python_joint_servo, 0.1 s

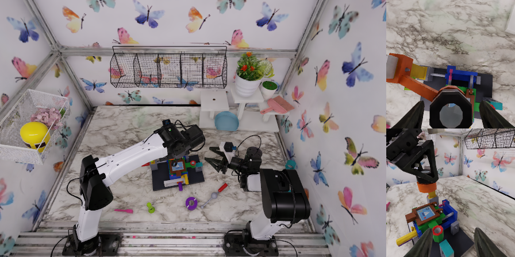R joints -1 93 24 59 -66 -8, 316 -155 170, 41 91 -5, 91 -41 0, 52. L joints -56 118 117 -80 -34 -72, 316 10 208, 54 22 -81, 33 -94 -3, 72. Camera -125 -75 881, 63 -1 -77, 0 -100 1
right.servo_j([-0.013, 1.620, 0.427, 1.033, -1.159, -0.144])
right.gripper.move(0.052)
left.servo_j([-0.969, 2.068, 2.039, -1.393, -0.597, -1.259])
left.gripper.move(0.072)

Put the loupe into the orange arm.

left.servo_j([-0.972, 2.065, 2.038, -1.396, -0.624, -1.269])
